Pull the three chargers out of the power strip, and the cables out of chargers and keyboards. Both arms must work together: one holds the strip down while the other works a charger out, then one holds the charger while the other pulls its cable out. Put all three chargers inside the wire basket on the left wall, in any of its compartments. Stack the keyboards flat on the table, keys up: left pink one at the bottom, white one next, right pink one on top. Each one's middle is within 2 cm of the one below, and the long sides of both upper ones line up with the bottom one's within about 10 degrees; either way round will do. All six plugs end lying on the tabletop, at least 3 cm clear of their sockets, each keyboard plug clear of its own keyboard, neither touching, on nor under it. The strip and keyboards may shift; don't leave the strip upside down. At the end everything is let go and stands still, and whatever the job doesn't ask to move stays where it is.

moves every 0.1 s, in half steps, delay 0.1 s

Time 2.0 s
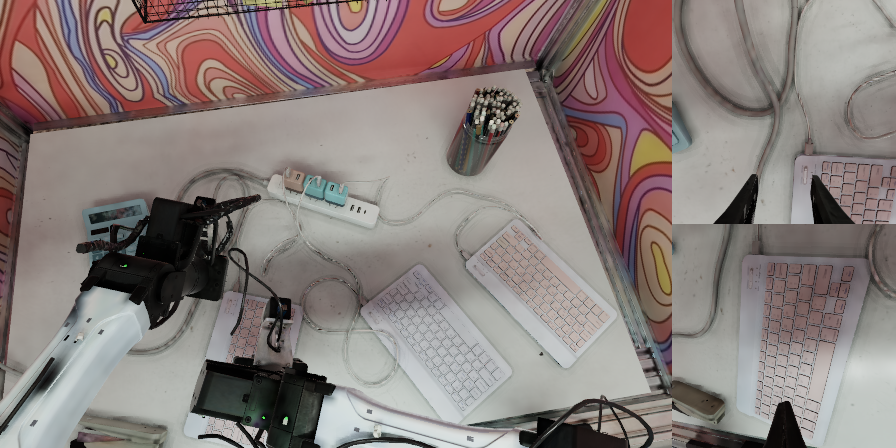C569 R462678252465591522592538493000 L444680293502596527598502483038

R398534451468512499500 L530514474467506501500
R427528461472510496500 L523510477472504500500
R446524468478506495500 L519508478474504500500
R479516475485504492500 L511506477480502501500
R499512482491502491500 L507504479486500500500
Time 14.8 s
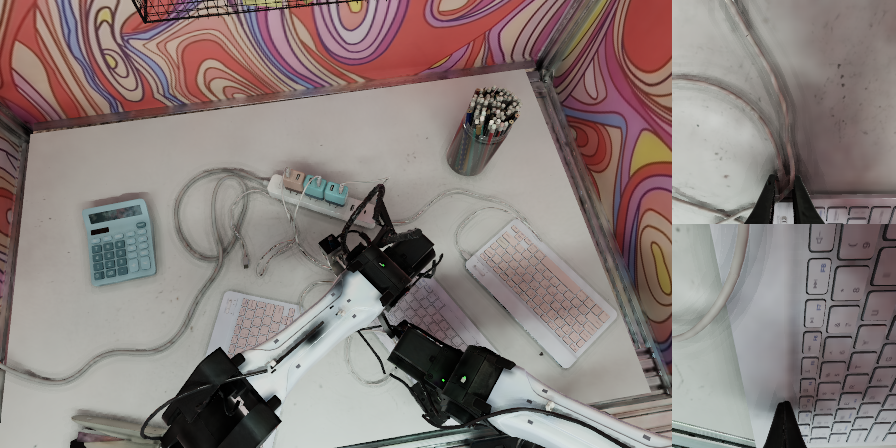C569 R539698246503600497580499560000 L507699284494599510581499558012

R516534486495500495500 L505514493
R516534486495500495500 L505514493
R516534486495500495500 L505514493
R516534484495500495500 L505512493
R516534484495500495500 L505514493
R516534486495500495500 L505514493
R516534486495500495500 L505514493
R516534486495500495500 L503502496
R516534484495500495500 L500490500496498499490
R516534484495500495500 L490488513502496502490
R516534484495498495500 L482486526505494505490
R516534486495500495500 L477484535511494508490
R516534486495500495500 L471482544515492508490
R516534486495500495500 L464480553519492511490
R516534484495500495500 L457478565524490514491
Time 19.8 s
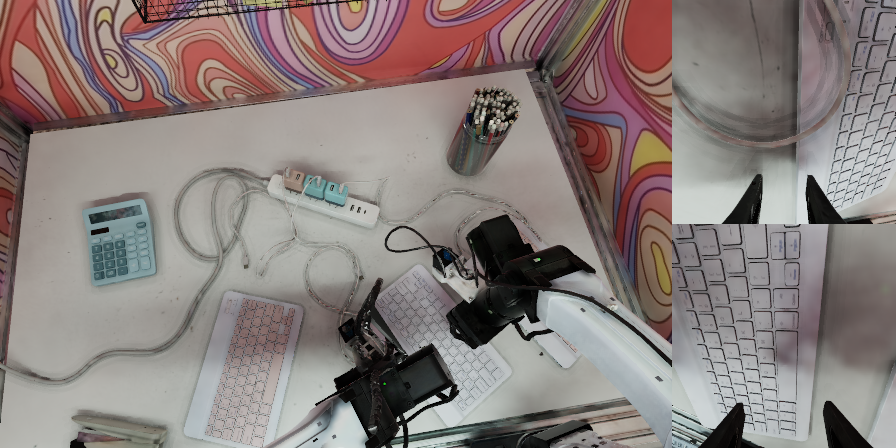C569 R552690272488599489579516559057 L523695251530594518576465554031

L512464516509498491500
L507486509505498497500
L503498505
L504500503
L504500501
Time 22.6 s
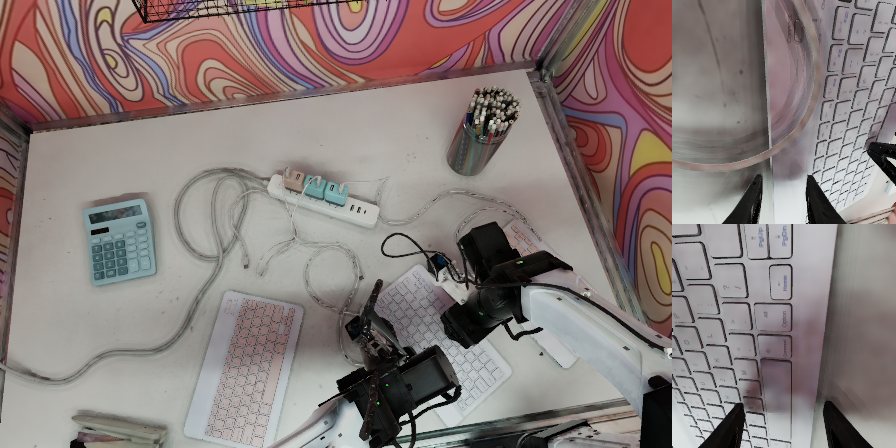C569 R552699273488599489579516559057 L528698254535590524572457555031

R495506503 L487520494
R495506503 L487520494
R495506503 L485520492499500506500
R495506503 L485520492499500508500
R495506503 L483520492497500508500
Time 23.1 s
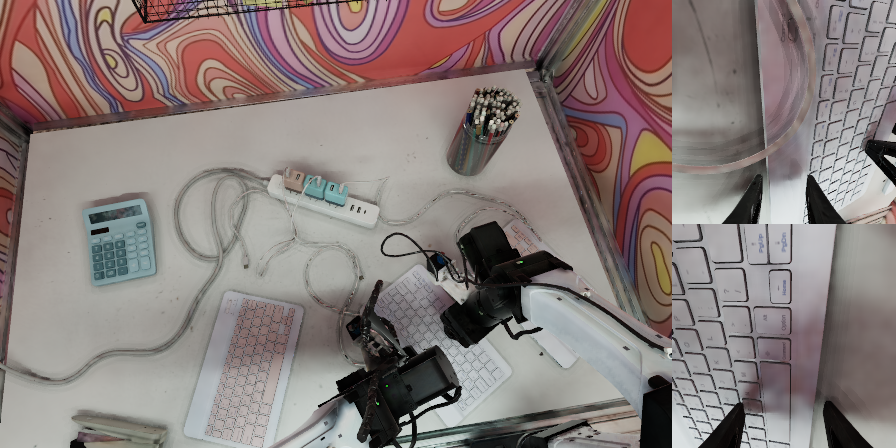C569 R552699273488599489579516559057 L528698255536590526571456554031

R495506503 L483520492497500508500
R495506503 L483518492497500508500
R495506503 L483518492497500508500
R488502498 L481524489495500509500
R483500492499498504500 L477528489494500511500
R476500484497498506500 L477528489494500511500
R469500477497498508500 L477528489494500511500
R471500476495500509500 L483522492495500507500
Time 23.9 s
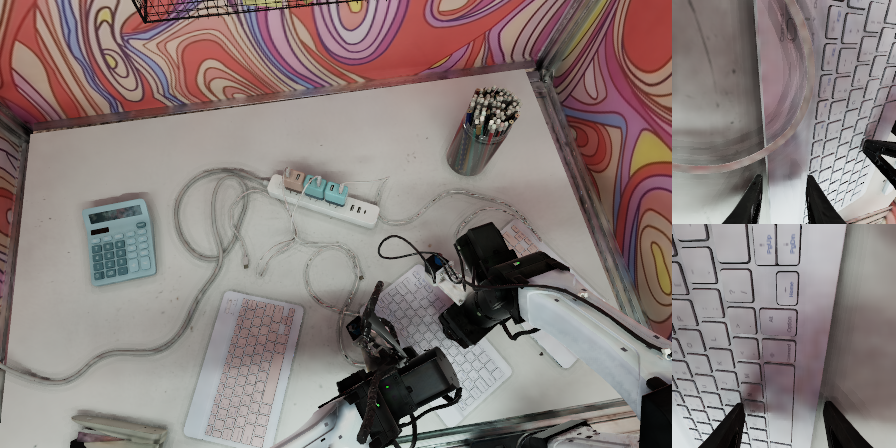C569 R551699273489599489578515561057 L528698255536589526571455554031

R475498474492502511500 L490516497497500504500
R480498473490502511500 L501508504500498498500
R478498469488502512500 L510498512505498495500
R477498464486500514500 L518492517505498491500
R473498462486500516500 L523484521508498487500
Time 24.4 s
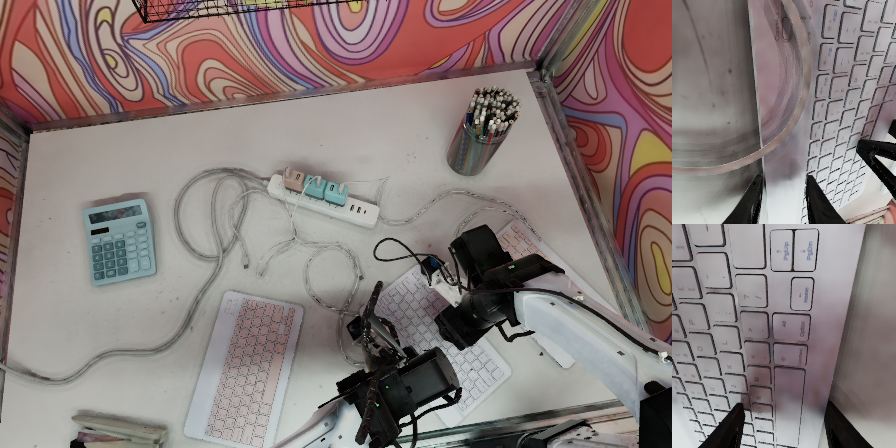C569 R549699272489599490578515561057 L529698255537589527571454554031

R478490456479512523500 L537456540513510482500
R482482453471522530500 L550430560518522474500
R488476454469538536487 L558418563520540471500
R493472452466548540487 L563408570525552467500
R493468452473552537484 L569400570527562465494
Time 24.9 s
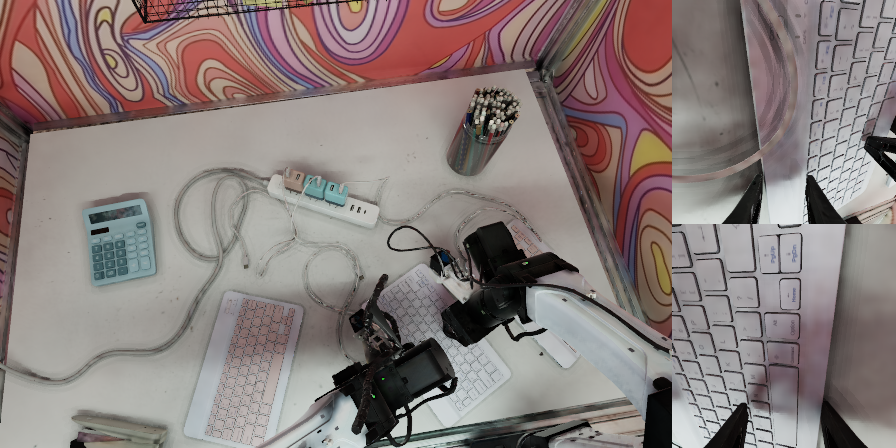C569 R551699273481597488583523551049 L528697256539589522576455547031

R484464455479554533490 L580392566527568463494
R473458462484552530494 L578394560525570465495
R464452471488552531500 L579392558523572463500
R445420476491550533500 L564368547521570465500
R431388476493548533500 L553344538519568464500
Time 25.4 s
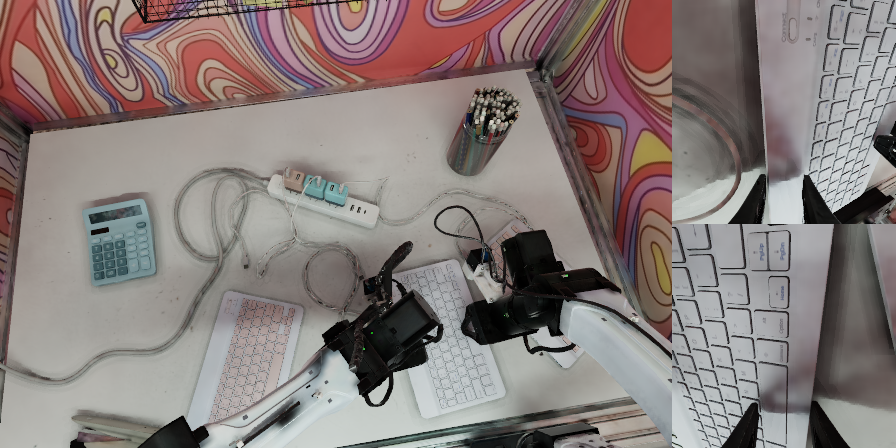C569 R556695271474597495594526522038 L527694264544590507588456520026

R391382474495540536500 L515344522517560464500
R356388476495532536500 L483358506515554464500
R322418477495524536500 L453378487514546460500
R309438481495522536500 L441384477517540454500
R301446492499524534500 L435392477517536450500
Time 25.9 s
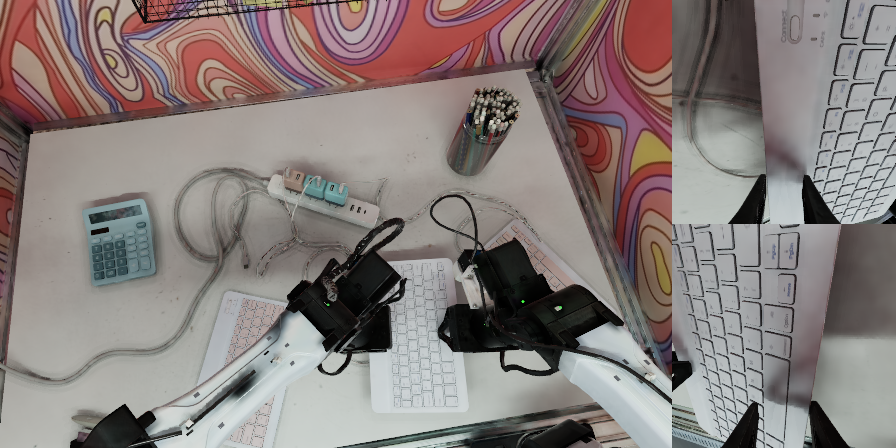C569 R540682266470595501595530506037 L510687265538592493592462502026

R295448507503528535500 L432402480519532452500
R290446515507530535500 L430414484517530454500
R285440520511532540500 L424426481516530456500
R279436517512530540500 L420434479512530457500
R276432513514530542500 L415440476512530459500
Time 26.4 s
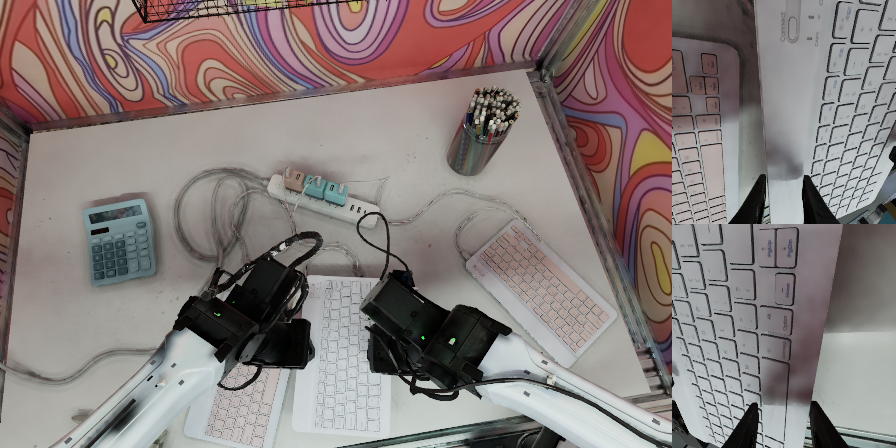C569 R511682258471596498596528496037 L481683259540591490591459496026

R279436507514528542500 L419448476510530461500
R283440504512528544500 L423456475507530463500
R297452508512524544500 L437472477505526462500
R309462511512518544500 L449484477505520462500
R326468516512514544500 L468492481507516463500
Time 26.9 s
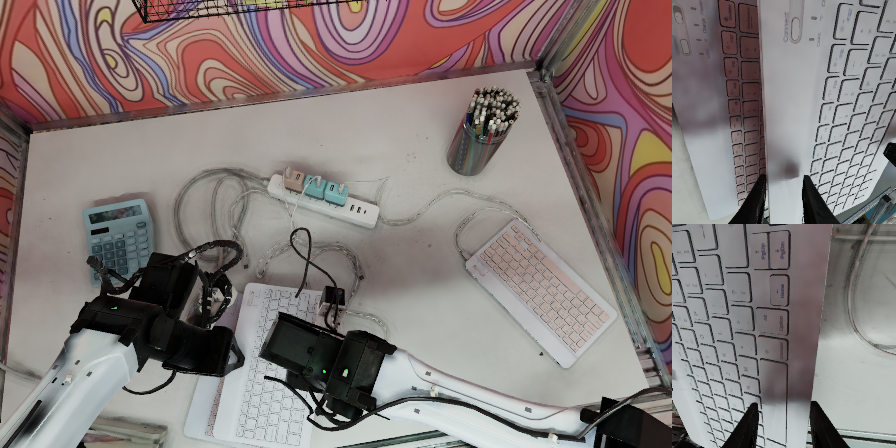C569 R484684253472596502595528486037 L454685257541590486590457491026

R338470517512510544500 L482498483505514464500
R354462522514510544500 L498496488505512466500
R361454527514508544500 L506496489503510468500
R377440529516508545500 L521484491503508468500
R387432530516506547500 L531476492502506470500
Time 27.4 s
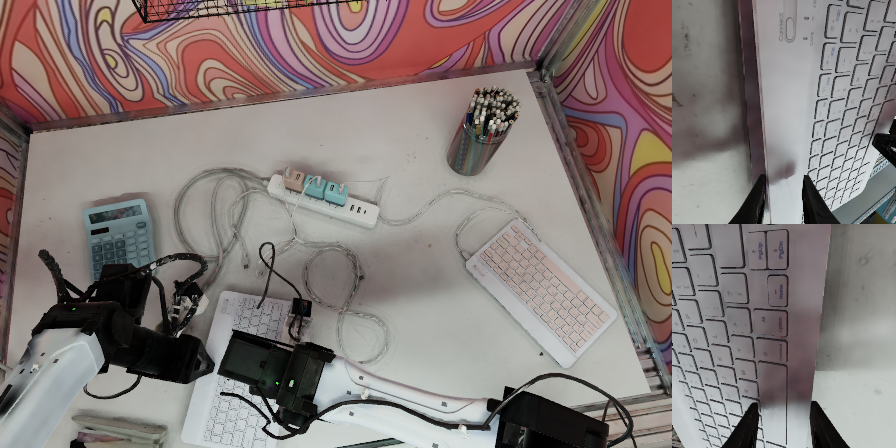C569 R472692251473596501595527483037 L442690255544589485588455487026

R397426532516506547500 L540470489500506470500
R399424530516504547500 L542470490500504472500
R399424530516504547500 L542470490498502471500
R399424530516504547500 L542470490498502471500
R399424530516504547500 L542470488498502471500
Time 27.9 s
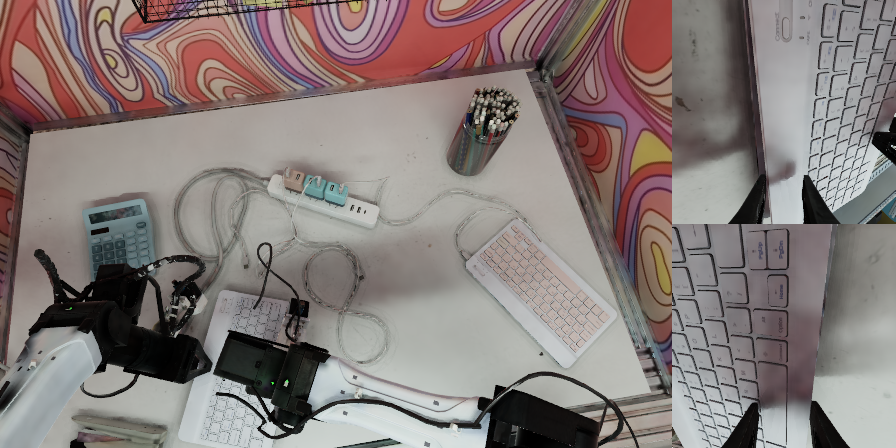C569 R471692251473596501595527482037 L442691255544589486588454484026

R399424530518504547500 L542470488498500471500
R396428534518508547500 L539474493496506471500
R394432537518512547500 L536480499496510471500
R393440539518514547500 L536488501496512471500
R391446541518516547500 L534492503498512471500
R391450541520514547500 L534490501500508474500
R393452539520510547500 L536492499500504474500
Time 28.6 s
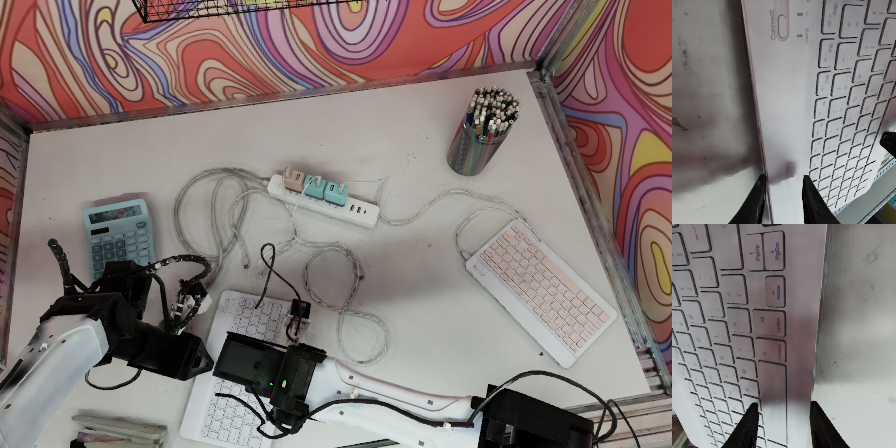C569 R471694251474597502594526478037 L441695256544588482586453480026

R394452537520508547500 L537488497500502474500
R394452535517506549500 L537490497500502474500
R396448536517506549500 L539488495500500474500
R396444536519506549500 L539486493499500476500
R417452529514504540500 L529484496499500482500
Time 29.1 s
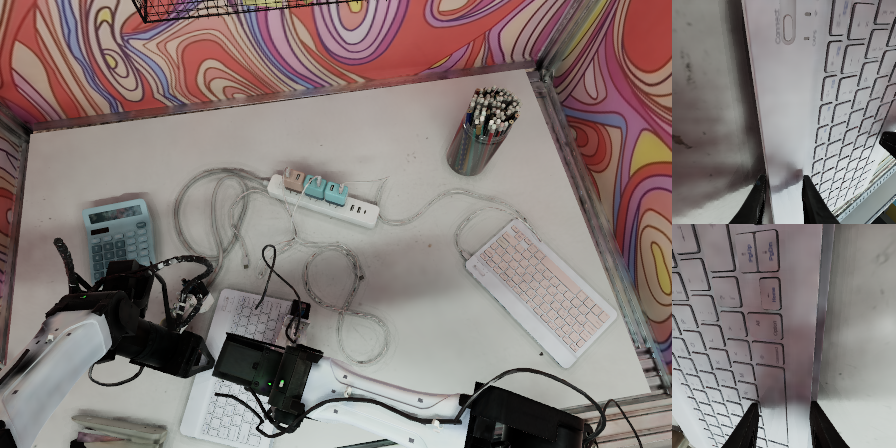C569 R470697252474597504594526477037 L441697257544588482586453479025

R436464521512504532500 L519486497500500486500
R460478512507504521500 L510490499499502492500
R483490506503502510500 L501494504500502498500
R494494501501502506500 L495496505500502500500
R505500497498502500500 L491500507501502504500
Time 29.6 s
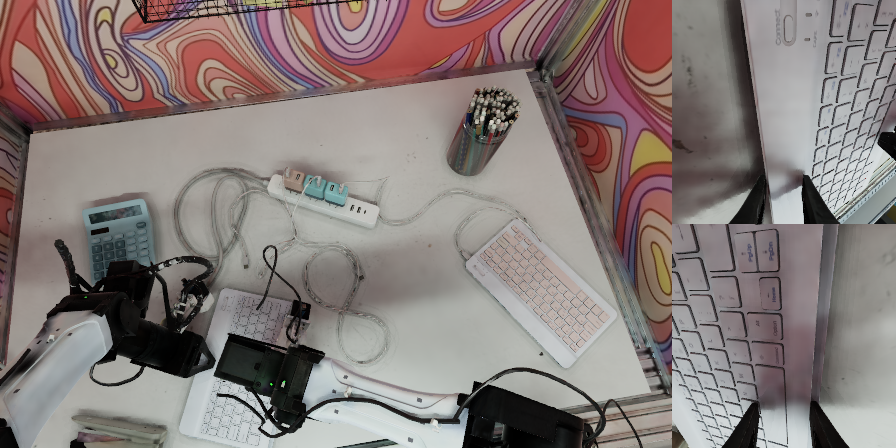C569 R470697252473596504593527477037 L441698257544588482586453479025

R525494493 L470496512
R544490488 L451490515
R544464490502500498500 L455460516503492507500
R535436493503496496500 L462432515505482511500
R543406508510490497464 L517410523508466515512
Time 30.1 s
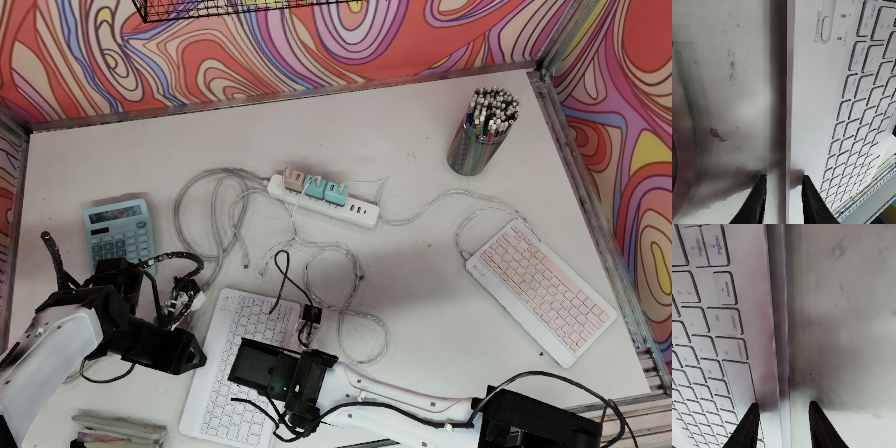C569 R476698250475597503594525477037 L436697258543588482587454481025

R566390517514484498464 L566394532510448516512
R609406530519480497486 L619412541510436516507
R650440539520478491500 L649436549508428515500
R676472543520478485500 L659456561508418515500
R676482543521476483500 L659458575512412516500
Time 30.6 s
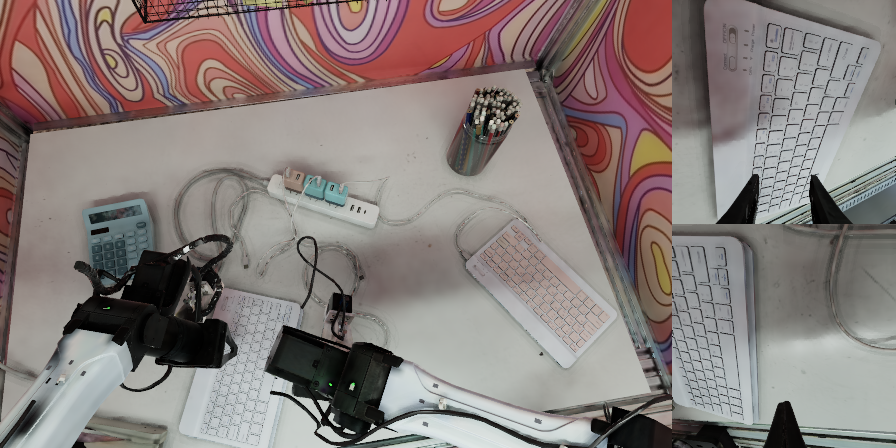C569 R493684253475597505596525488000 L455686261533594494594467500036

R666478542522472487500 L660458585514408514500
R662476541524470489500 L658462585514406514500
R662478539524468489500 L645466577514410514500
R662480537522468487500 L632466569512416512500
R663482535520466485500 L599468554510428512500
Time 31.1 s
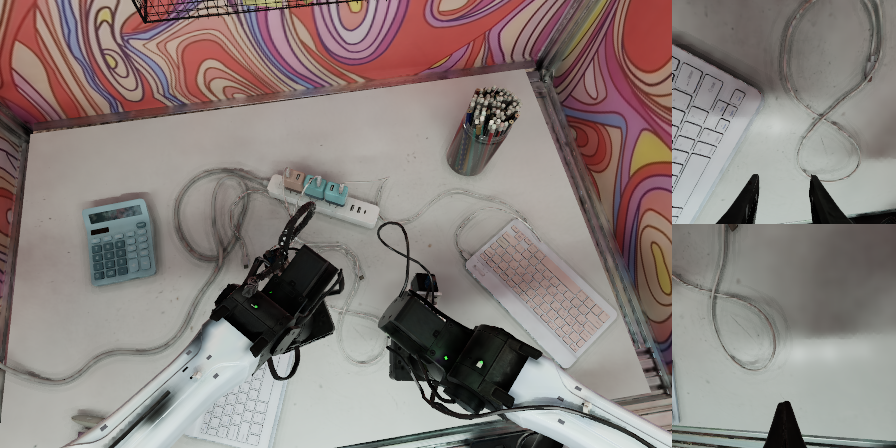C569 R527681261480597512598520500000 L490682272520597511590477538036

R663486533519462482500 L571470540508440511500
R661492531517460482500 L529476522505458509500
R655496530514456484500 L501478510503472507500
R646502537514452486500 L485480504501484504500
R639504546516448486500 L489478505502490502500
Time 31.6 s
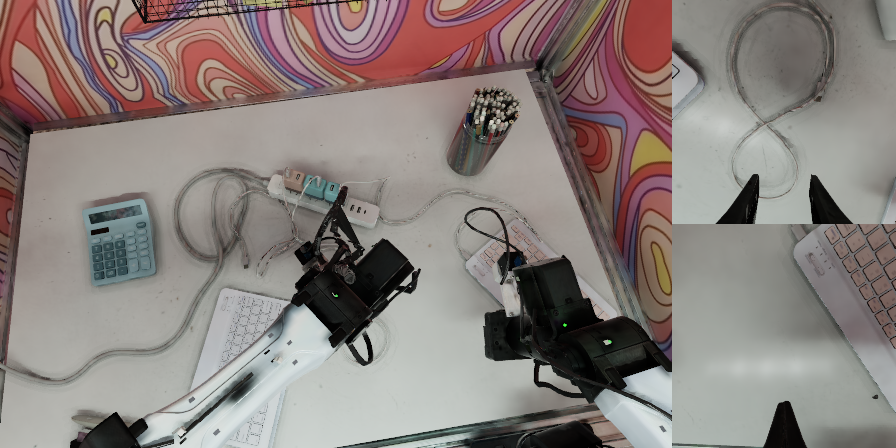C569 R559680269487597520599511508000 L504681278512598519578479559036

R629510559518446488500 L493478507502494500500
R627510575520446489500 L497478508
R626504597528446488500 L499480508
R629498613534450487500 L499484504
R620496610534454487500 L500490502
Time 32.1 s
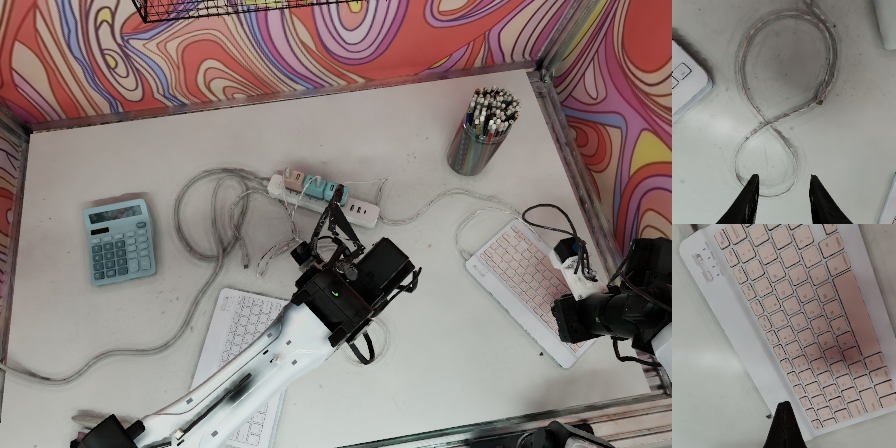C569 R591686279488597520596506527000 L503679278509598519576480562036

R611496603530460486500 L500492500
R587492585526468488500 L500494500
R569490570524474489500 L502494502
R540486548519482495500 L502494502
R520484531514488498500 L502494502
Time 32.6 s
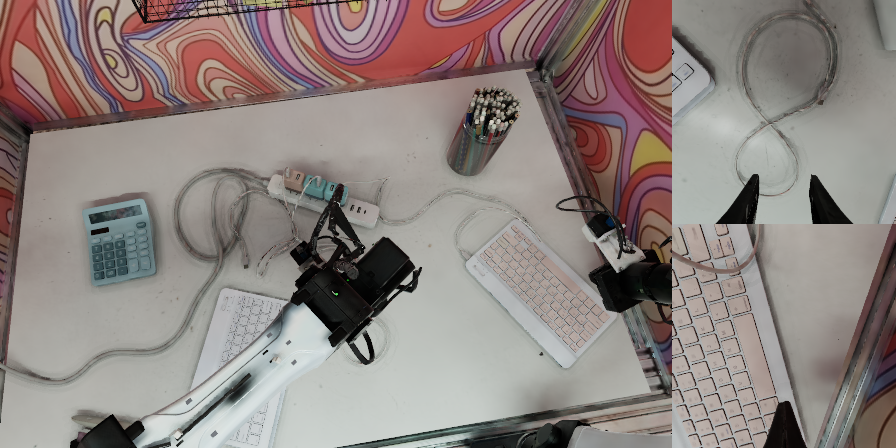C569 R610690293490595529590497544000 L502679278509598519576481562036

R507482521510492499500 L502494502
R503482519508496499500 L502494502
R504482517508498501500 L502494502
R504484517508500501500 L502494502
R504486515506500501500 L502494500
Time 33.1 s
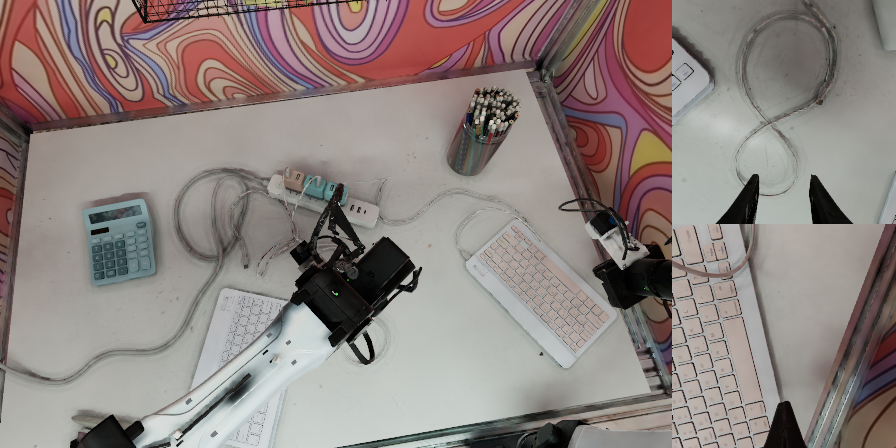C569 R612689295489594531588494548000 L502679278509598519576481562036

R501492506
R502496502
hold
hold
hold
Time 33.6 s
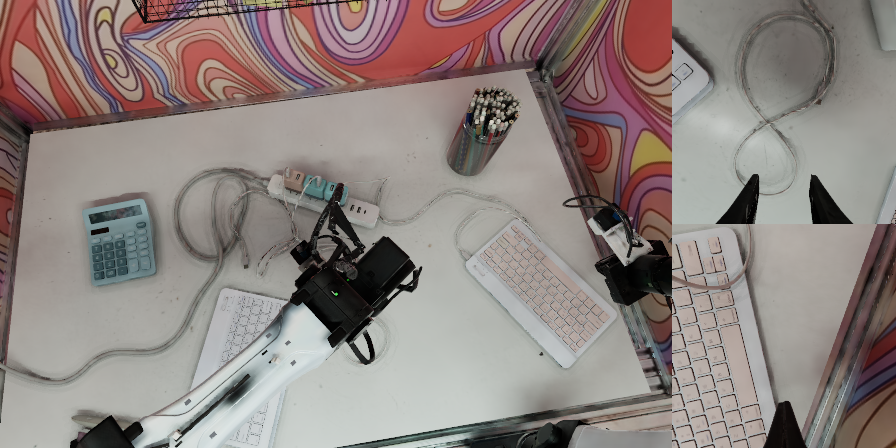C569 R612688297489594533588493548000 L503679278509598520576480562036

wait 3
R499524506
R498546514
R496562514
R495566507
R492560503
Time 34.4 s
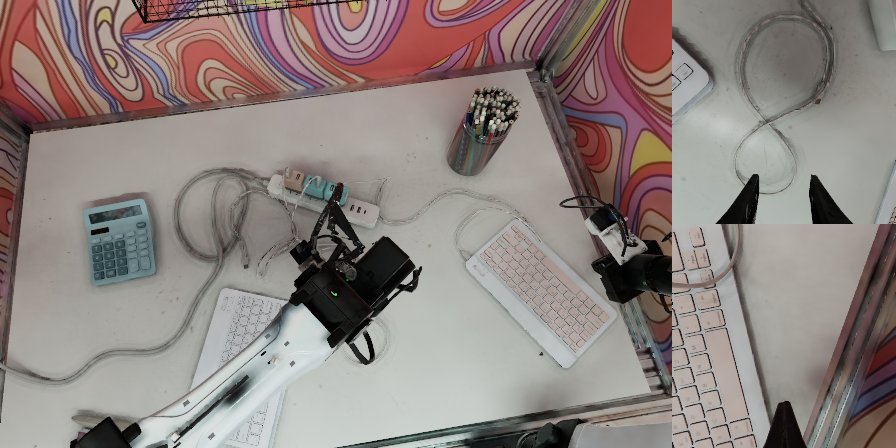C569 R613692298489594533588494547000 L503678278510598520576480562036

R493554503
R495538503
R494524501
R483514492
R471516480
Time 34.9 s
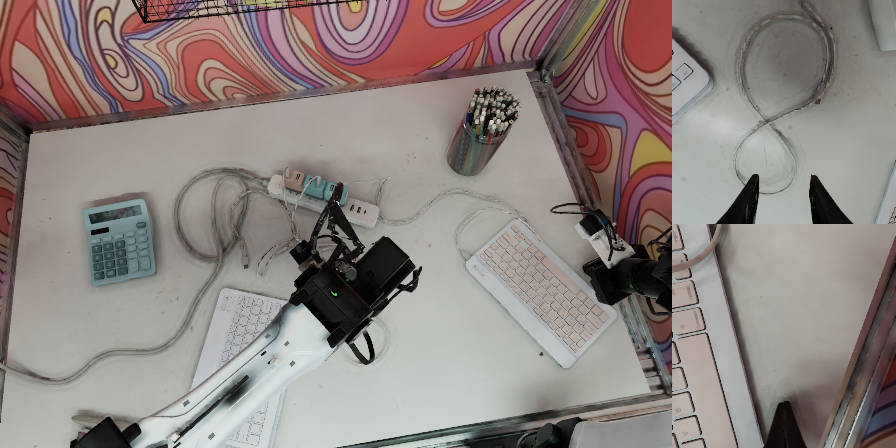C569 R613700299489593534588493547000 L503678278510598520576480562036

R446514468
R421514457
R405516446493500503500
R402518440492502503500
R402518438489504505500
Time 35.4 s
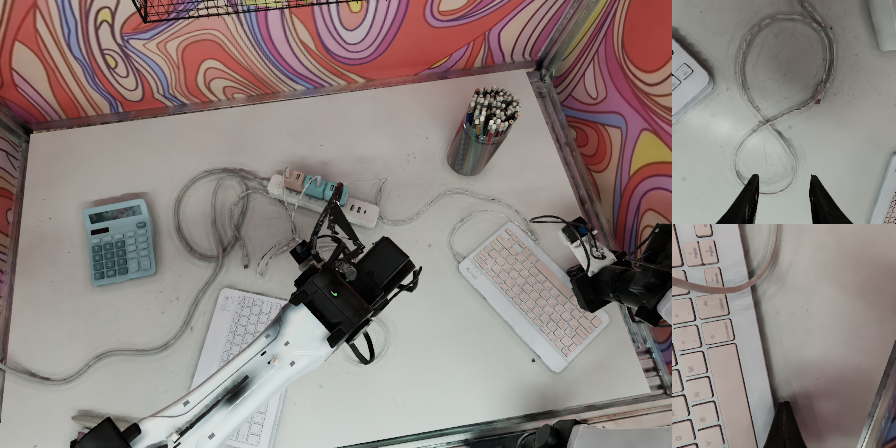C569 R605699297490592537587490548000 L503678278510598520576480562036

R406516438490504503500
R408516436490506503500
R410516435490508501500
R412518435490510501500
R414518435490510501500
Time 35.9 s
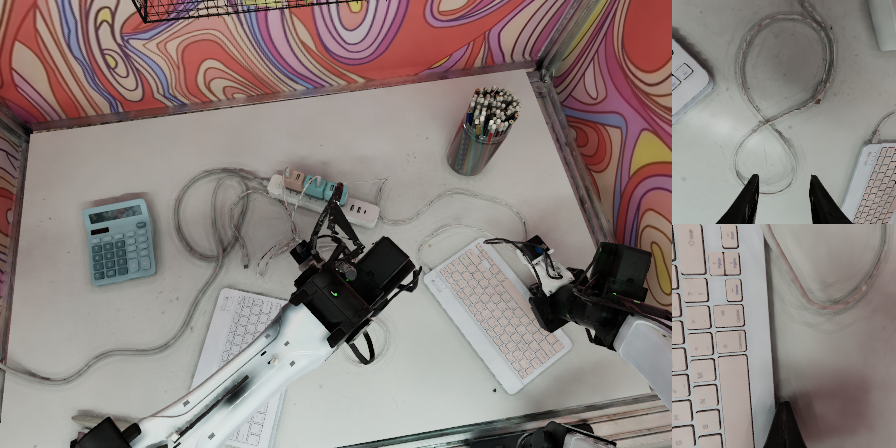C569 R585699288488592537585490551000 L503678278510598520576480562036

R430518442492512501500 L522510513
R439518443490512501500 L545518527
R468492455484510498500 L572532545500498500500
R489468464478506495500 L582562546495498503500
R487442452471500490500 L570574530491498507500
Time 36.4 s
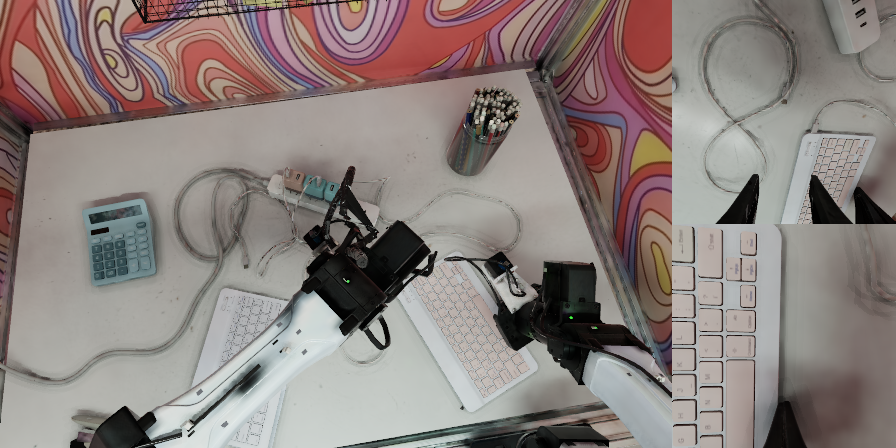C569 R571699281488593534585493551000 L511676285514596524574473561036

R472426441468490485500 L552568517491498509500
R447448402462486481500 L524548503491498509500
R436480366455488477500 L507536495493498509500
R444504355455492477500 L495534489493500509500
R458506369459498476500 L494536487493500509500
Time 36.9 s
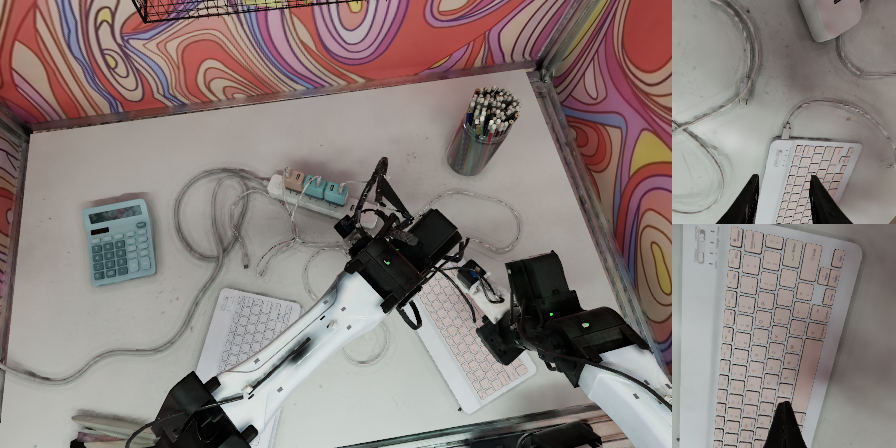C569 R558688269489598515577499564000 L520681290514596524574474562036

R477500406473506478500 L495536489493500509500
R481496433482508481500 L495536489493500509500
R497498463490512484500 L497534492493500507500
R508500483496510487500 L499526494495500505500
R515500496499510490500 L500510498
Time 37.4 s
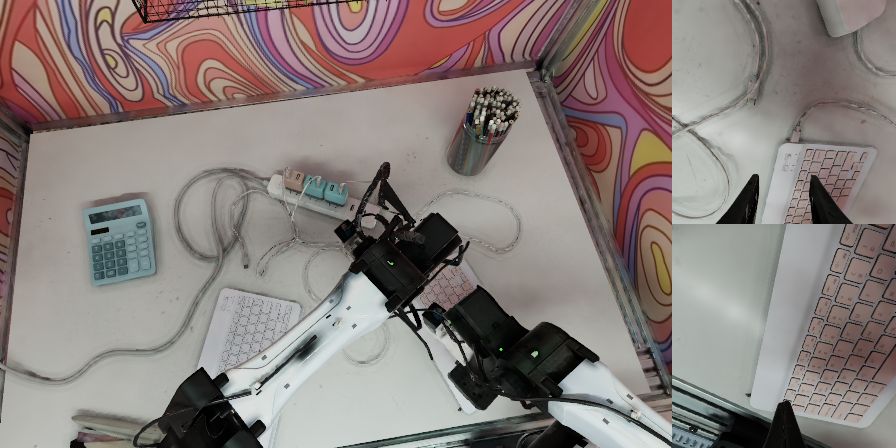C569 R550688253497600497574504567000 L519684289511597521575478563036

R514498500503506492500
R512498502503504492500 L502496502
R512498502503502492500
R510498501503500494500
R506498501
